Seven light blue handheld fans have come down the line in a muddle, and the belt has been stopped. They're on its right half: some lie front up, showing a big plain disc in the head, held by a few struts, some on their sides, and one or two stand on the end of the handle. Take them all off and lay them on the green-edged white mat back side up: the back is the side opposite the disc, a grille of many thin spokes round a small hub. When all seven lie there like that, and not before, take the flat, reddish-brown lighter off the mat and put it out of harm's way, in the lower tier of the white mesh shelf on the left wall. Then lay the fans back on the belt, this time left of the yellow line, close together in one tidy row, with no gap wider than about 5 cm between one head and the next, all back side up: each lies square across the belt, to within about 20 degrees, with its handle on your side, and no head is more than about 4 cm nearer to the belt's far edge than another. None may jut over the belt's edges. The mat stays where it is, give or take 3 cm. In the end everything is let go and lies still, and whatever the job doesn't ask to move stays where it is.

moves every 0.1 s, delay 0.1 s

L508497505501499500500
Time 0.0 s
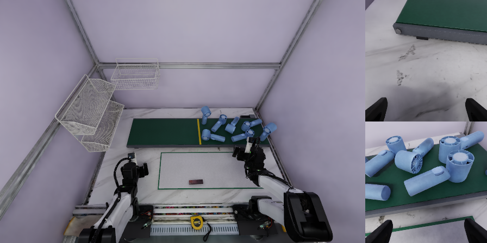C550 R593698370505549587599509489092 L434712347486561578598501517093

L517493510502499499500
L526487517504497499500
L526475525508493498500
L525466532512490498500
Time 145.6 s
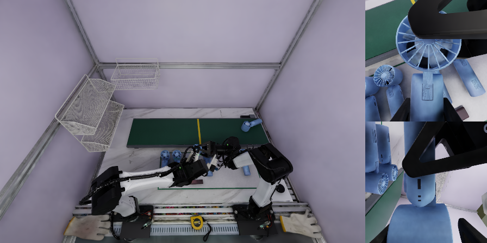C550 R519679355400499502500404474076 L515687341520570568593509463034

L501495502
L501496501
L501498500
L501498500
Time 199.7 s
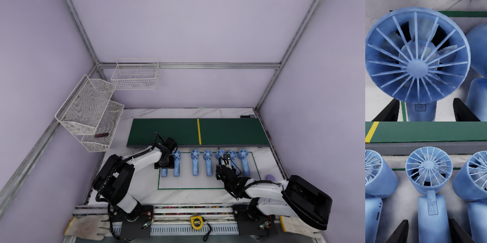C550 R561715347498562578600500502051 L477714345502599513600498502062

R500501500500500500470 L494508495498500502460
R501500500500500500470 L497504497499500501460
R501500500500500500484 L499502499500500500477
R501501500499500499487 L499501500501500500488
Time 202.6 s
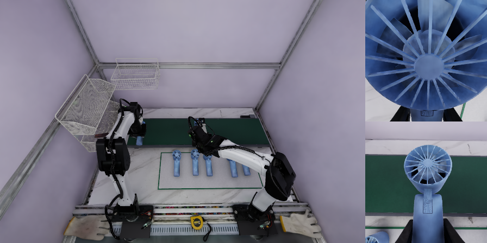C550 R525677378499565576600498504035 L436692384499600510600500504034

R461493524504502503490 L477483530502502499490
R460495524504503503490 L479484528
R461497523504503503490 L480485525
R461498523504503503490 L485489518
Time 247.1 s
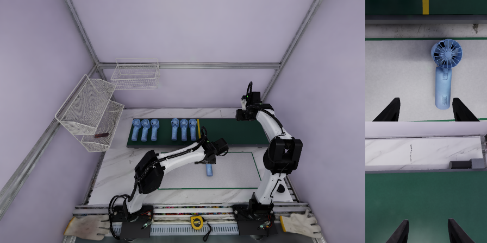C550 R593677412500585553600499501050 L533692348505594534600495500061

R501505499 L515514492502498505500
R501503500 L505513497501497505500
R501502500 L502514500501497505500
R501502500 L502515502501497505500
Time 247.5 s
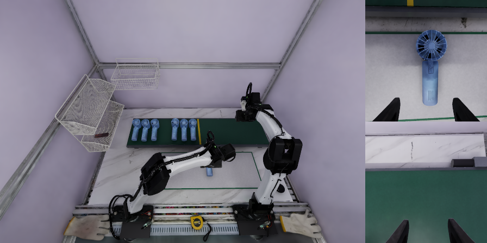C550 R593678412499585552600500502050 L539694344506593536600494500061

R501502500 L504517501501498506500
R501502500 L504518500501499506500
L504517500501499505500
L503517501501499505500
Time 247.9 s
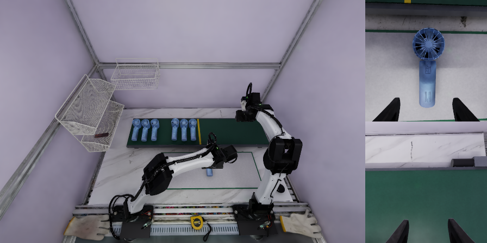C550 R593678412499585552600500502050 L541695344505593536600495501061

L504516502501499505500
L502515502501499505500
L501513502500499505500
L499511503500499504500
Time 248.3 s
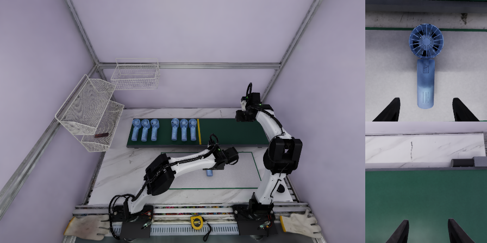C550 R593678412499585552600500502050 L542697343504593537600496501061

L499511503500499504500
L498511503500499504500
L498511503500499505500
L498510503500500504500
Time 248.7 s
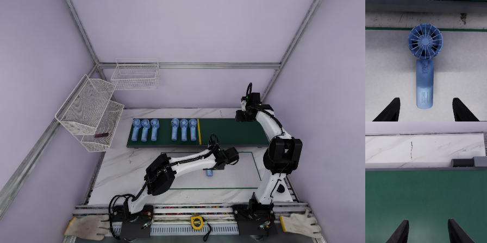C550 R593678412499585552600500502050 L542698343503593537600496502061

L497507502501500503500
L496502501
L497500501
L497501500
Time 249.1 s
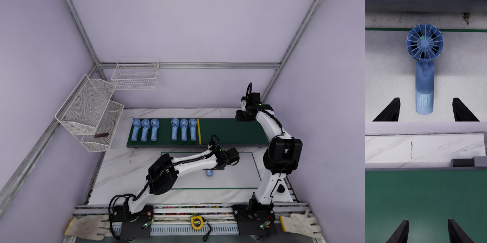C550 R593678412499585552600500502050 L542699344501593537600498502061

L497501499
L498501499
L498501499
L498501499
L498501499
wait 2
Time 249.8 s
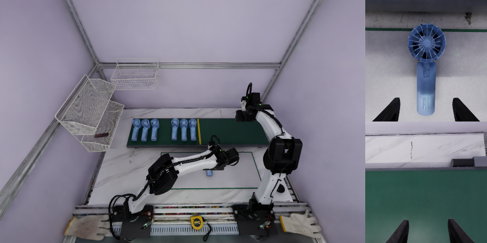C550 R593678412499585552600500502050 L542700344501593537600499502061

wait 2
L500508502
L500517505
L501529510
L505535514
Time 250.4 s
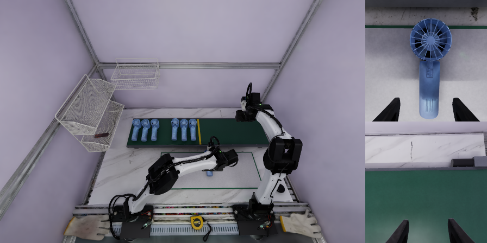C550 R593678412499585552600500502050 L541703343499593537600500502061

L506535517
L506533517
L507523512
L507513508
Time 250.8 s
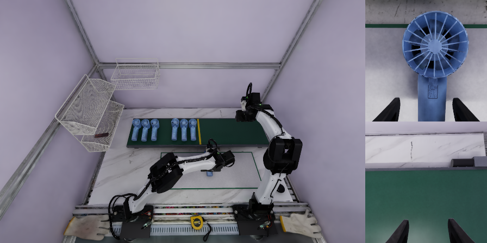C550 R593678412499585552600500502050 L540712347499593537600501502061

L506508506
L504507504
L503508504
L502508503
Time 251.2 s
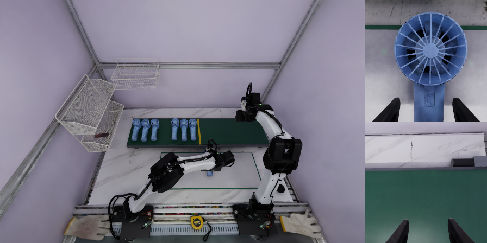C550 R593678412499585552600500502050 L541713347500593538600499501061

L501508503
L501507503
L500505502499500500460
L501503500499500500460
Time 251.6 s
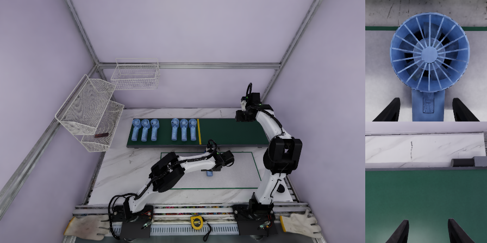C550 R593678412499585552600500502050 L541715348500593538600499501051

L501500499499500499479
L501500499499500499488
L501500499499500499488
L501500499499500499488
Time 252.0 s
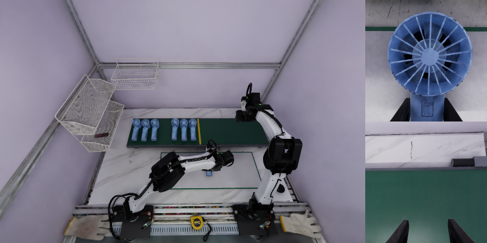C550 R593678412499585552600500502050 L541715348500593538600500501034

L501489498
L501479498
L498459499
L496441501
L485430514502500498490
L472425524503500497490
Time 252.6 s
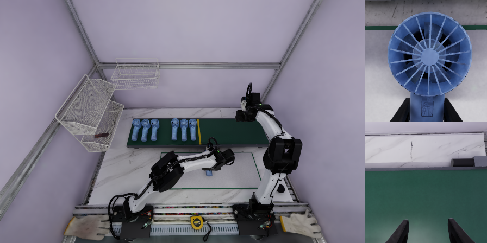C550 R593678412499585552600500502050 L540711348498594534600502501034

L474438520504500497490
L473446521504500497490
L475456519504501497490
L473460521503502498490
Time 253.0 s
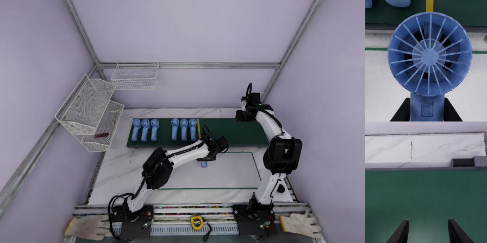C550 R593678412499585552600500502050 L531698356498594535600501503034

L469460524503502497490
L465461526504501497490
L465464524504502498490
L467466523504503498490
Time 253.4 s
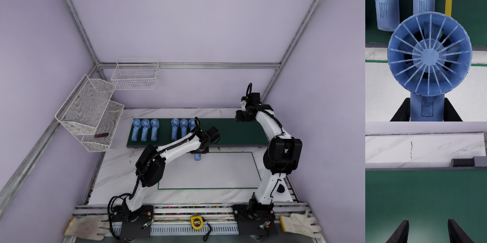C550 R593678412499585552600500502050 L521693364497594534600502504034

L468468524504503497490
L468470524504503497490
L468471526504503497490
L469471527505503497490
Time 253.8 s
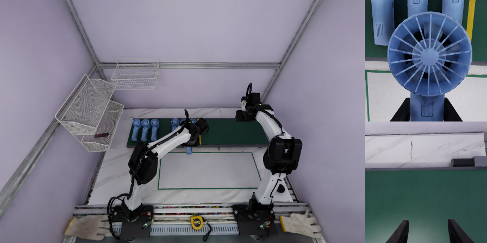C550 R593678412499585552600500502050 L509690372496594533600503504034

L471472526506503497490
L471473527506503496490
L471473528507503496490
L471474529507503496490
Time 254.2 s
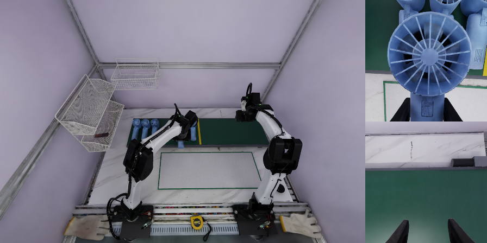C550 R593678412499585552600500502050 L498689380495595531600503505034

L471476530507503496490
L472477531508504496490
L474478532508504496490
L476480533508504496490
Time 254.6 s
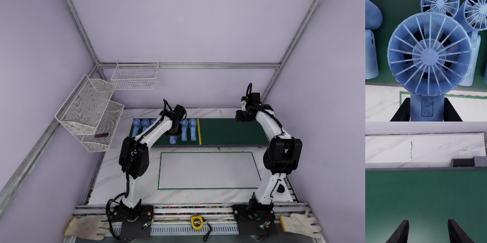C550 R593678412499585552600500502050 L485689388496595530600503505034

L480482531508503497490
L485483531508503497490
L490484528508503497490
L494484525508503497490
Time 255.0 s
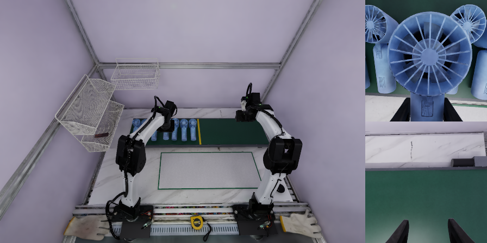C550 R593678412499585552600500502050 L476689394496595530600502504034

L497485522508503497490
L499485521508502497490
L500485521509502497490
L500485520509501497490
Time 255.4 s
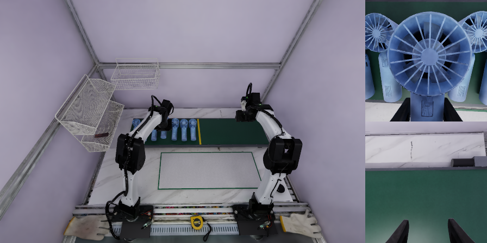C550 R593678412499585552600500502050 L472691397497595530600502503034

L500485520509501497490
L500486520508501498490
L499488519507501498490
L501486517507501498490
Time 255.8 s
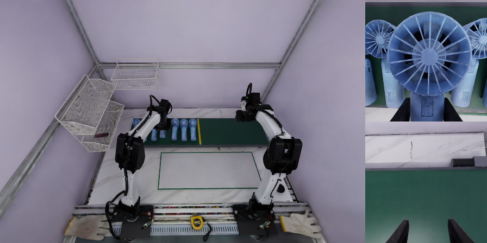C550 R593678412499585552600500502050 L470692399498595531600502502034

L503482516508500497490
L505479515509500497490
L506479515509500497490
L506479515509500497490
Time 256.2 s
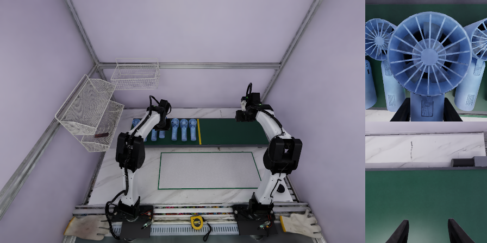C550 R593678412499585552600500502050 L470693399498595530600502502034

L506479514509500497490
L505481513508500498490
L504485509506500498490
L502489504504500499490
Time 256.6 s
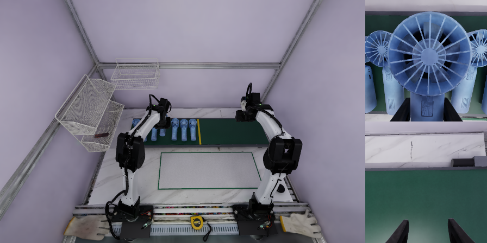C550 R593678412499585552600500502050 L471690402499594534600500502034

L501492501
L501494499
L501494499
L501494499
L500494499
L500495499
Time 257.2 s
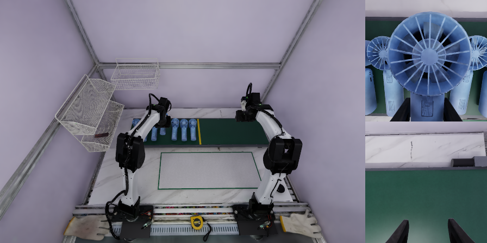C550 R593678412499585552600500502050 L471689403500593536600500502034

L499497499
hold
L499502499
L500503499
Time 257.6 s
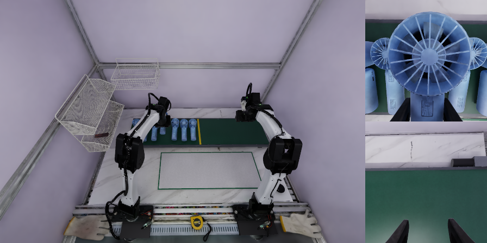C550 R593678412499585552600500502050 L471688403500593537600499502034

L500503499
L499503499
L499502499
L499502499
L500502499
L499502499
L500511500
L500519501
L501534502
L501544504
L501546505
L501544508
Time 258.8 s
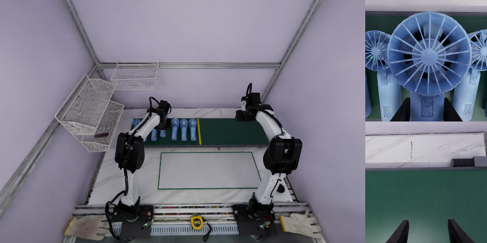C550 R593678412499585552600500502050 L471695402500593536600499502034

L502538508
L502534507
L501529505
L500525503
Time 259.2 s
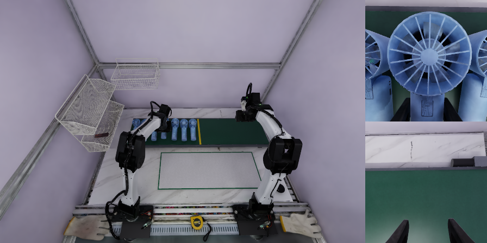C550 R593678412499585552600500502050 L471702404501592539600499502034

L499523501
L499522499497501501490
L499522498496501502490
L499522498496501502490
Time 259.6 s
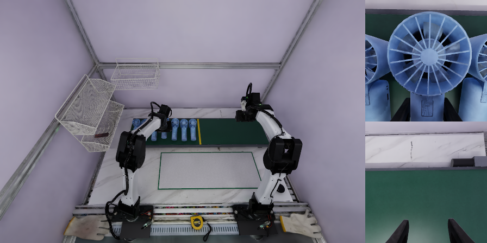C550 R593678412499585552600500502050 L472702405501592540600498502034

L499522498496501501490
L499519498497500501490
L499511497498500501524
L500502499499500500524
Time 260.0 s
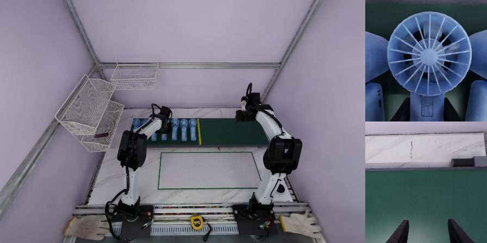C550 R593678412499585552600500502050 L471707404500593537600499502037

L500499499500500500516
L499498496
L499489495
L499481493
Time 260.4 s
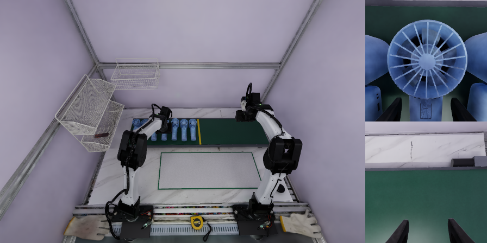C550 R593678412499585552600500502050 L472707405501592539600499502056

L498463490
L498445490
L499427489
L498418486
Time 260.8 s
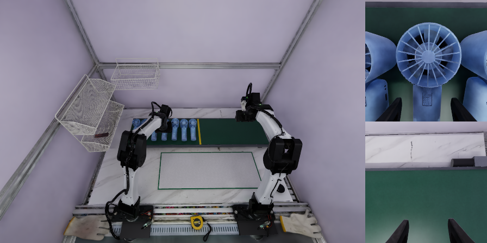C550 R593678412499585552600500502050 L471701405500593537600499502056

L497427482
L496441479497500501500
L496466478495500502500
L496482480494500502500
